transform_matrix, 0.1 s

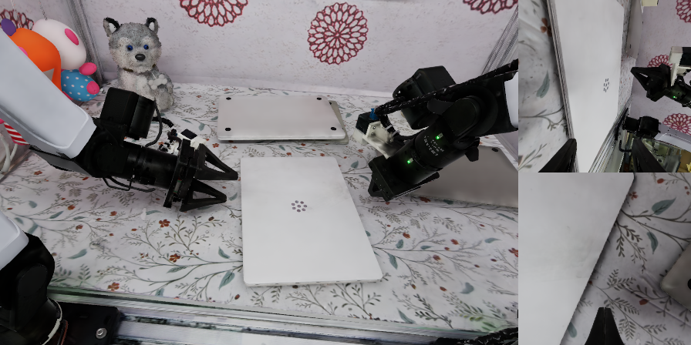R 271 -171 53, 35 23 -91, 53 -85 -1, 0. L 233 97 70, 15 -91 -38, 6 -37 93, 53. Camera -149 22 431, 76 3 -65, 7 -100 4
right matrix: 0.771 0.530 0.354 0.271 0.478 -0.848 0.227 -0.171 0.421 -0.006 -0.907 0.053; gripper: 0.000
left matrix: 0.987 0.060 0.147 0.233 0.159 -0.373 -0.914 0.097 0.000 0.926 -0.378 0.070; gripper: 0.053

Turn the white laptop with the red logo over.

right matrix: 0.803 0.513 0.303 0.260 0.477 -0.859 0.188 -0.174 0.357 -0.006 -0.934 0.049
left matrix: 0.990 0.069 0.123 0.230 0.140 -0.362 -0.922 0.095 -0.019 0.930 -0.368 0.067
